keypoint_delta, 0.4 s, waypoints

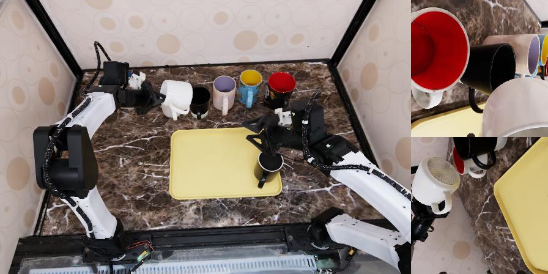R 116 630 389, -73 49 48, 33 86 -38, 49. L -155 683 550, 70 58 42, 58 -80 15, 7. Camera 837, -1 86 51, 100 2 0

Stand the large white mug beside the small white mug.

R495493426578612500641563483 L454443498403585492397554499
